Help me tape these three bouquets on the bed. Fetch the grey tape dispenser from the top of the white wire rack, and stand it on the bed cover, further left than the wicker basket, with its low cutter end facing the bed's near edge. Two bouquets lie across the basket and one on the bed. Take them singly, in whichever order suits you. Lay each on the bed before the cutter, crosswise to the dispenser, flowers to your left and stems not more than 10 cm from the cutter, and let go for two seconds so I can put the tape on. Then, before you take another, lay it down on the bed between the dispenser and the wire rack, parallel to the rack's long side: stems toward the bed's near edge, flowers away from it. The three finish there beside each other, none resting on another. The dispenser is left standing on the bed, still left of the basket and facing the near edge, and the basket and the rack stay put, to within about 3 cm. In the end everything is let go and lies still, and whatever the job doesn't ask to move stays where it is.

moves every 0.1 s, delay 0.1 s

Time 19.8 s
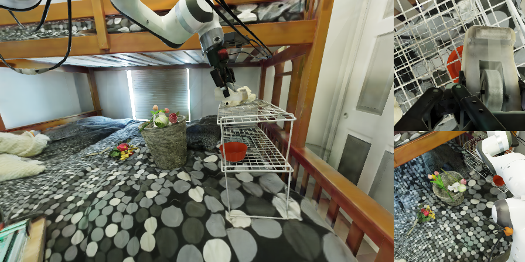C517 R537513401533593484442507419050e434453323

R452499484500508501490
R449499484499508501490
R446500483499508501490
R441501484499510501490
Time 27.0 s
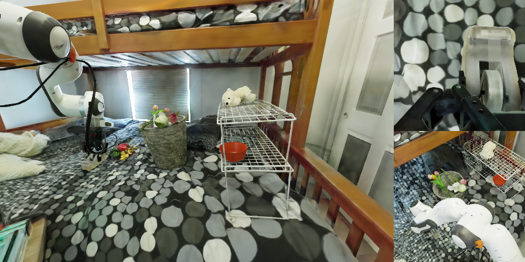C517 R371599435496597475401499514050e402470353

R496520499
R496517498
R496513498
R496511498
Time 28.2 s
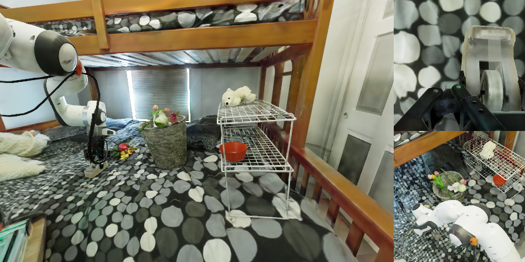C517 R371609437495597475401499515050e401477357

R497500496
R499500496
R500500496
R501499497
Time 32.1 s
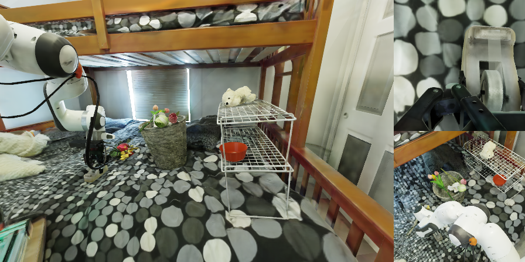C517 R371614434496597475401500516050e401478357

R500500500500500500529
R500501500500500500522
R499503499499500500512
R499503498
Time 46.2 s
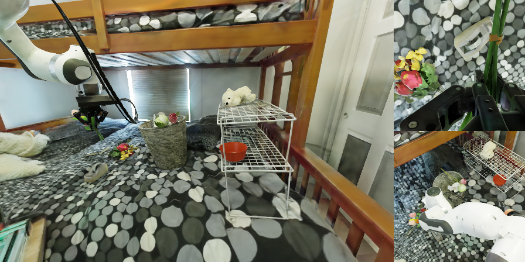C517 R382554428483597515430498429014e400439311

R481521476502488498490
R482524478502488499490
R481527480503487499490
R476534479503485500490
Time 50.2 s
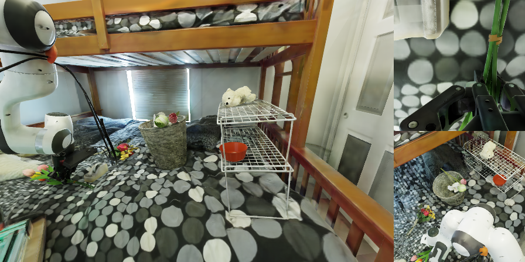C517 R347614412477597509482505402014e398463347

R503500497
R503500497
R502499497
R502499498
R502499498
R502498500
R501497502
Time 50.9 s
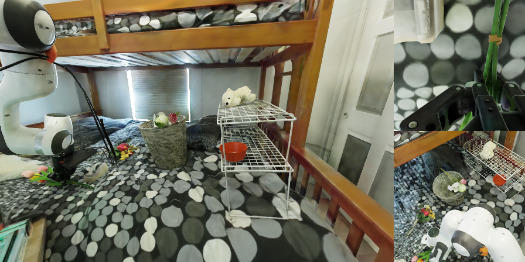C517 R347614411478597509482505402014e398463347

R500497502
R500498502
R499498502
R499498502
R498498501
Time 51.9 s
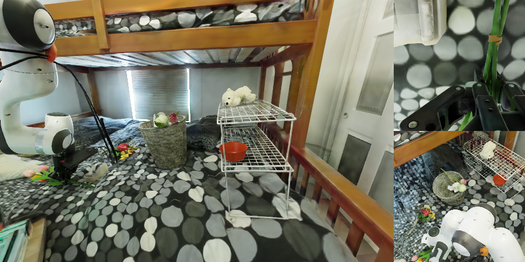C517 R348614411478597509481505402015e398463347

R497500500500499500540
R498500500500499500540
R499500500500499500536
R500501500500499500527
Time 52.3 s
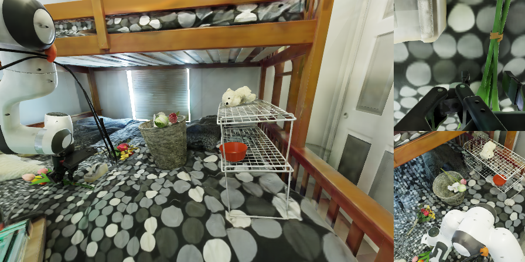C517 R347614411477597509482505402048e398463347

R500501500500499500518
R500501501500499500508
hold
hold
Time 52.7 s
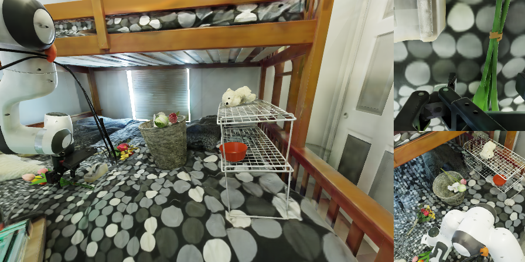C517 R347614411478597509482505402071e398463347

hold
hold
hold
hold
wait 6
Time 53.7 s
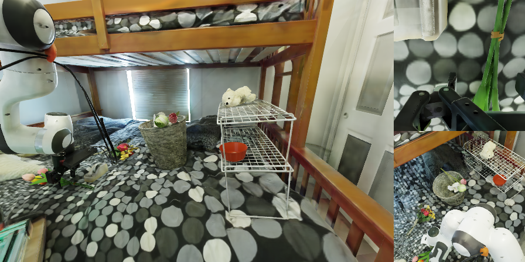C517 R347613411478597509483505402071e398463347

hold
hold
hold
hold
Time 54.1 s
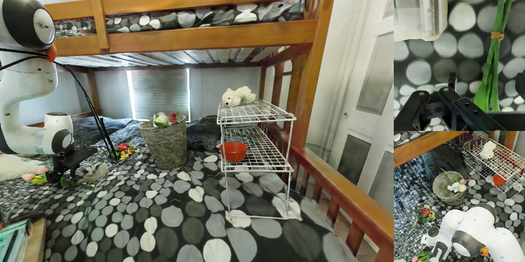C517 R347613411478597509483505402071e398463347

hold
hold
hold
hold
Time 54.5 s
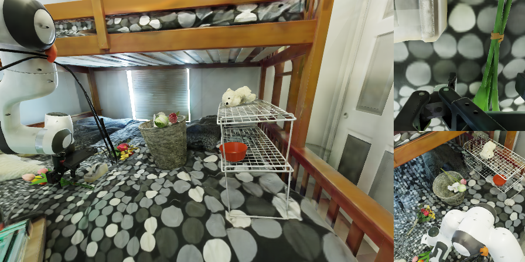C517 R348614411478597509483505402071e398463347

hold
hold
hold
hold
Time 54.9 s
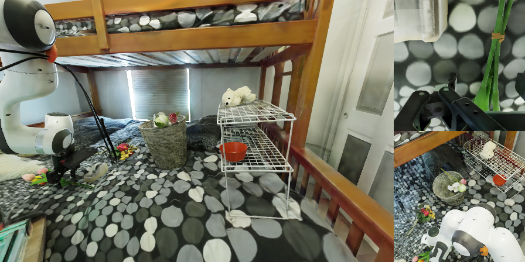C517 R347614411478597509483505402071e398463347

hold
hold
hold
hold
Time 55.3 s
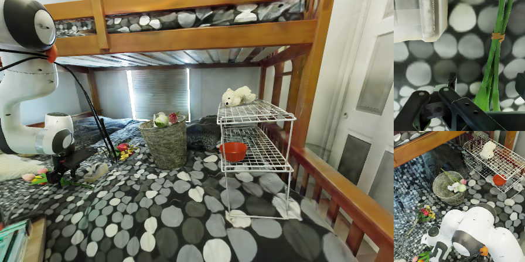C517 R347614411478597509483505402071e398463347

hold
R500499499500500500460
R500499499500500500460
R500499499500500500460
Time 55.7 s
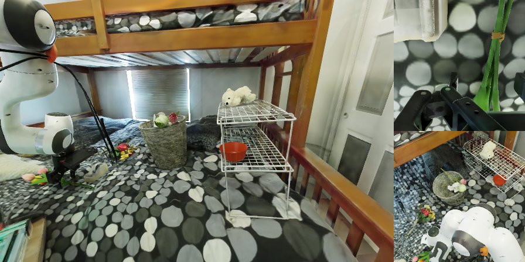C517 R347614411477597509483505402063e398463347

R500500500500500500460
R501500500500500500460
R501500500500500500463
R501500499500500500472
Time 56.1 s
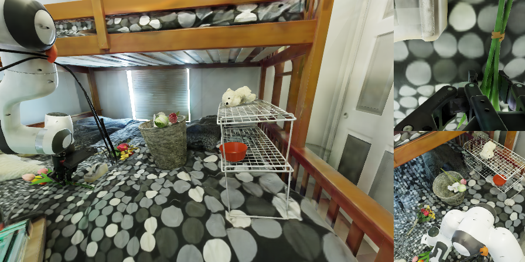C517 R347614411477597509483505402023e398463347

R500500499500500500483
R500500499500500500484
R500500499500500500485
R500500499500500500486
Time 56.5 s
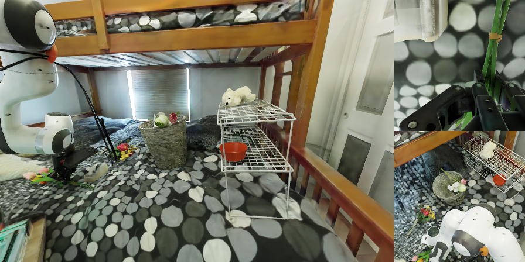C517 R347614411477597509483505402015e398463347

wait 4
R501478496500503500490
R501455492500505500490
R510437487499510500490
R520424481499514499490
R535435476499517498490
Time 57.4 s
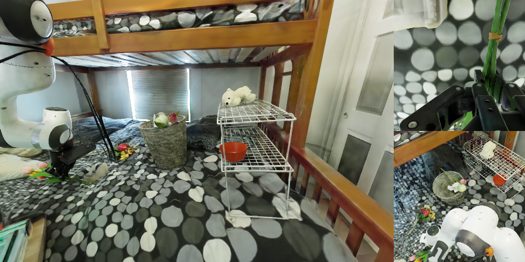C517 R346605411475596510479504402015e400458342

R546451472499519497490
R551467470498519497490
R553480471498519498490
R552486473499519499490
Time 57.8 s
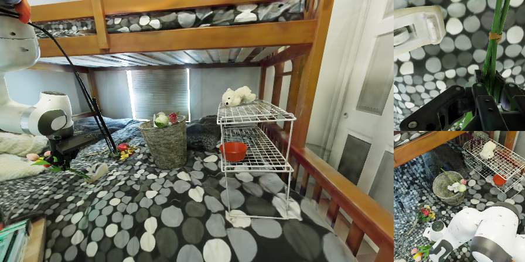C517 R357592407477596513463504407015e403447328

R552490476499518499490
R538491483501513498490
R537492486502513498490
R538491487502514498490
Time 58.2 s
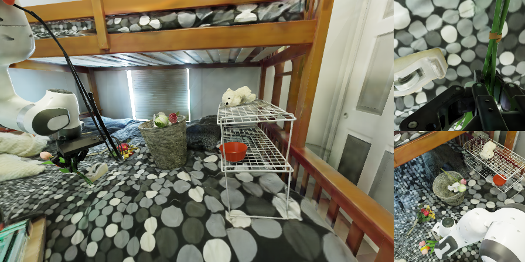C517 R371590401478597514448501414015e405443320

R544491485502516498490
R551491484502517498490
R553491484502517498490
R553491483502517498490
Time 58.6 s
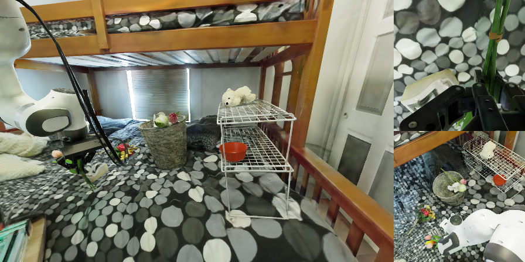C517 R382590397480596517436500423015e405441316

R538492488502512497490
R538492488502512497490
R539492488501514497490
R545492487501516498490
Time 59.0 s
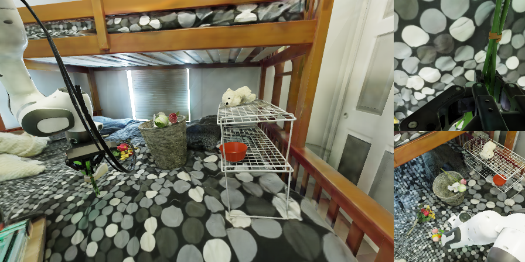C517 R394589393482596520426500433015e404439312

R551493487501517498490
R553493487501518498490
R552494488501518499490
R552494489501518499490
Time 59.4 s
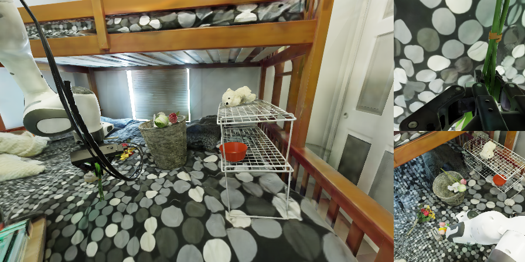C517 R408589390486596523416500446015e403438309

R552495490501519499490
R550495491501518499490
R550496493501519499490
R551497495501520499490
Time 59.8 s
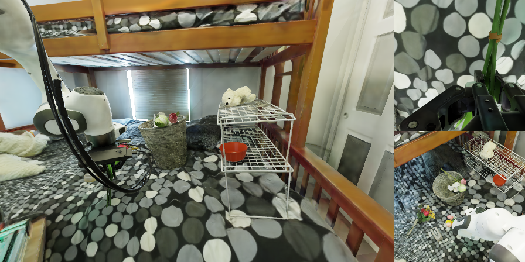C517 R422589386490596525408500461015e405438308

R547497497501520499490
R548500500502521500490
R549503503502522500490
R545505505502520501490
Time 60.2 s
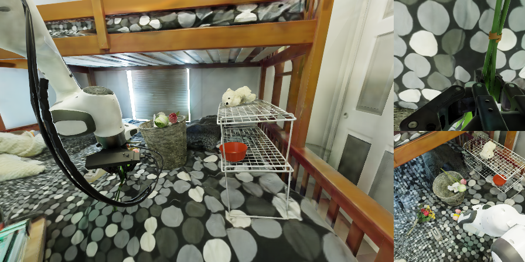C517 R436589384495596526403501478015e408438308

R543514508501521501490
R543522510501522501490
R537525511501520501490
R528534513502518501490
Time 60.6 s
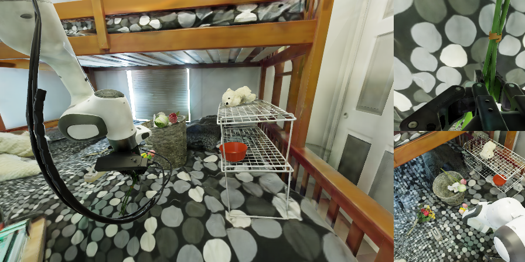C517 R448591383499596527400500496015e416441310

R520539515502515501490
R514540515501514500490
R511537515501513501490
R509531513501510500490
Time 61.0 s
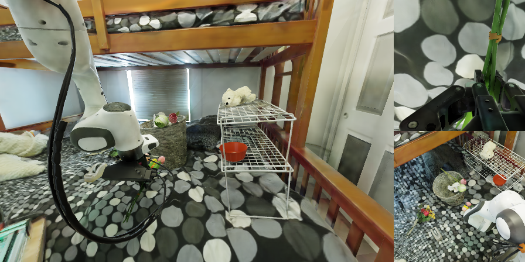C517 R453601385502596528400500508015e429447317

R509526511501508500490
R508521509501506499490
R508517507501505499490
R508514507501504499490
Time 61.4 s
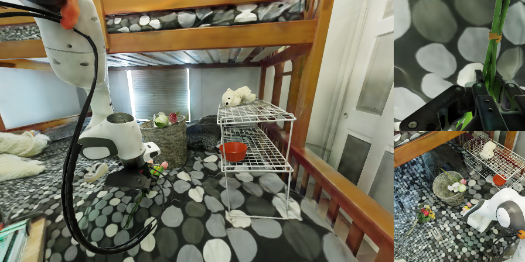C517 R453608386503596527401499513015e437454321

R508512506501503499490
R507511506501503499490
R507511506501503499490
R507509505501503499490
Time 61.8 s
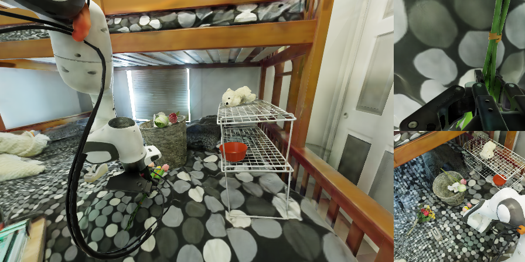C517 R454611386502596527401499514015e441457323

R507506505501503499490
R507503505501503498490
R507501505501503498490
R506501505501502498490
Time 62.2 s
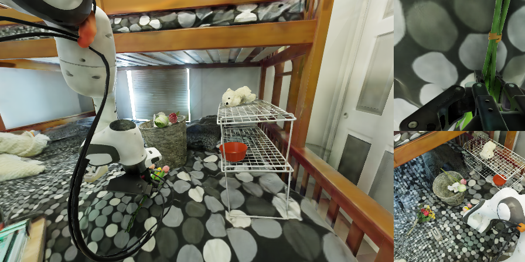C517 R454613387502596527401498514015e442459323

R506501505
R504501504
R503501502
R502501501
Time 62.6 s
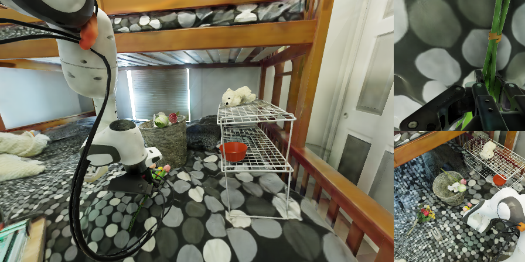C517 R455613388504596528401499516015e443459323

hold
hold
hold
hold
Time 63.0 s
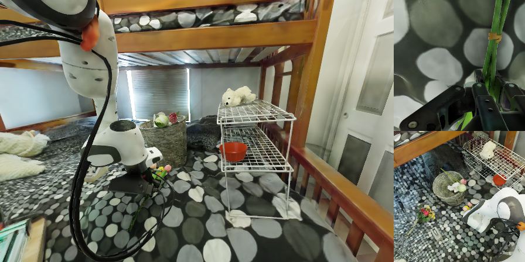C517 R455613388504596528401500516015e443460324

hold
hold
hold
hold
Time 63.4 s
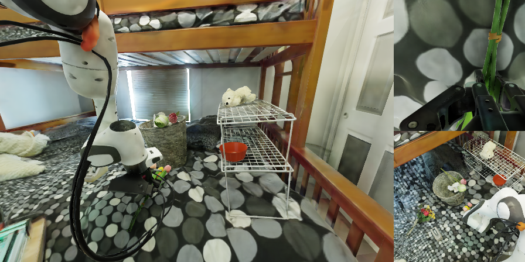C517 R455614388504596528401500516015e443460324

hold
hold
R500499499500500500540
R500499499500500500540
R500499499500500500540
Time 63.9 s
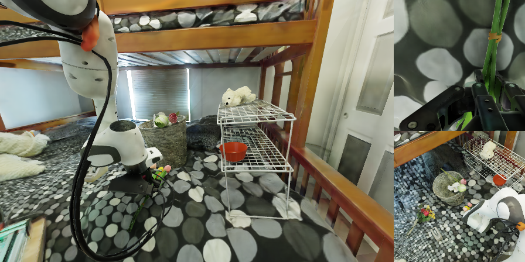C517 R455614388504596528401500516020e443460324

R500499499500500500540
R500499499500500500532
R500499499500500500522
R500499499500500500513
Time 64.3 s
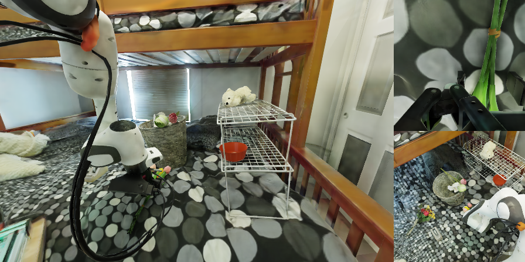C517 R455614388504596528401500516058e443460324

hold
hold
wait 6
R499476497
R498453494
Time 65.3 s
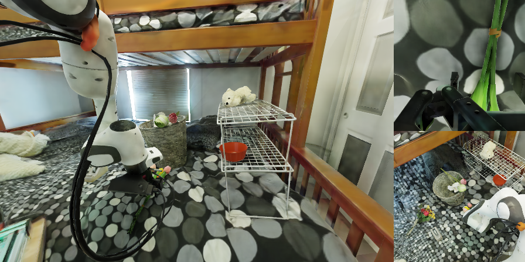C517 R456613388505596528401500516066e442458323

R497432494501499501500
R496417493e407436456
R495410496
R494409497500499500500
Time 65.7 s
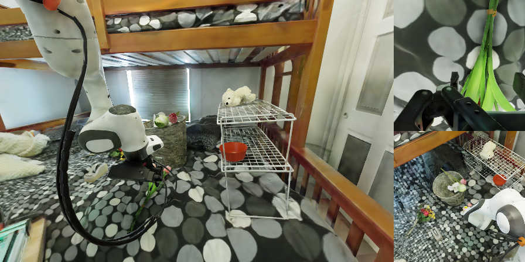C517 R457598389504595530401499516066e429448316

R492411499500499500500
R492414499500499500500
R494417499500498500500
R495419501
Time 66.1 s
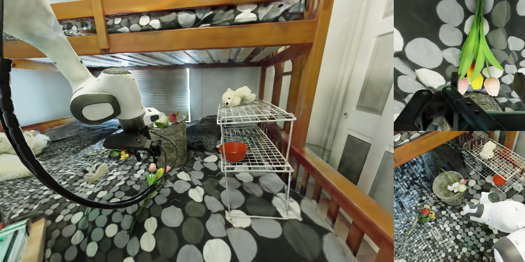C517 R457575391504595531401500515066e407437303

R497421506501498500500
R499421513
R502424523501498501500
R505428532501497502500
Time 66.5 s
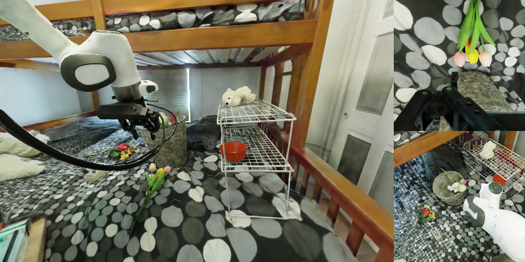C517 R457549393506594533401501514066e389435290

R508437545501497502500
R511446556501497503500
R512463559500497503500
R511478562500497504500
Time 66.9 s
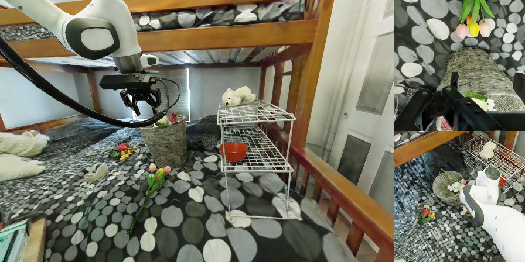C517 R459529403507593535401503512066e386435289

R511489562500497504500
R509497549500498505500
R510499549500498505500
R510500551500498504500
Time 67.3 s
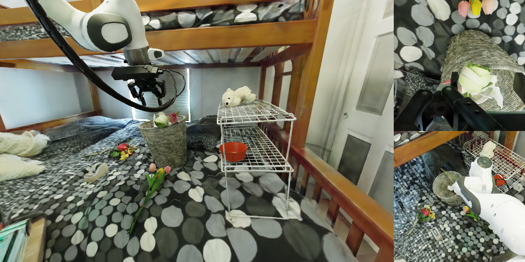C517 R461524416507593536401503511066e394435295

R511499557500497504500
R508500549500497504500
R509501551500498504500
R510502552500498504500
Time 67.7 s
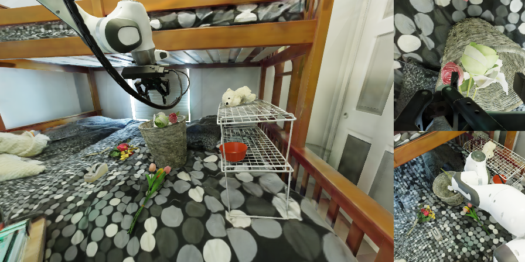C517 R463523428507593536401503510066e404436302

R510502557500498504500
R507502548500498505500
R507505550500498505500
R507508552500498505500
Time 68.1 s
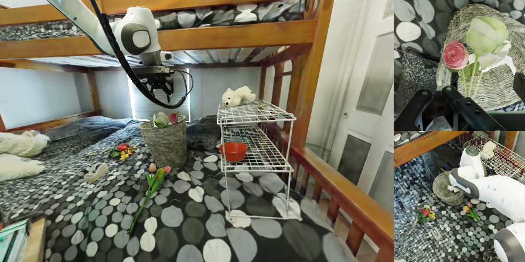C517 R466522439507593537401503510066e413439308

R508509558500497504500
R506509548500497504500
R507513549500498504494
R510517549500498504494
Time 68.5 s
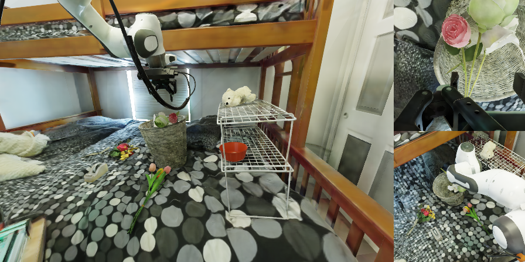C517 R467523451505592538400502508066e422444316

R510519552500498503495
R509518545500498503500
R508519541499499503495
R508517536499499503495
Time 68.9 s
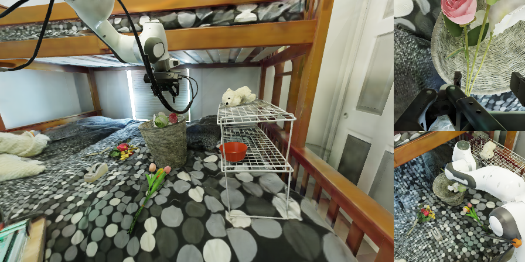C517 R469526462504592539400502507060e428450324

R508516533
R507514530
R506514526
R505513522
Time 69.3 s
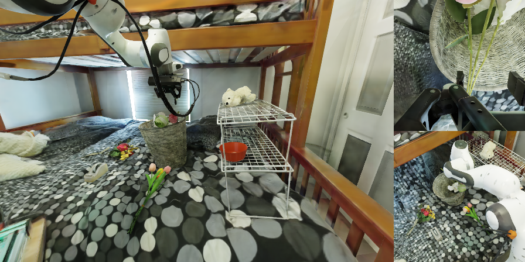C517 R471529469503592540400501507055e431456329

R504513520
R504512518
R503512517
R503512516
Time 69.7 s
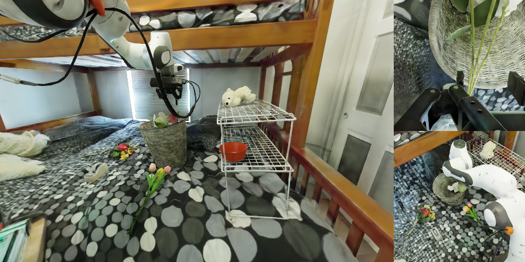C517 R471530473503592540400500507055e433459333

R503511514
R502510511
R502510509
R502509507
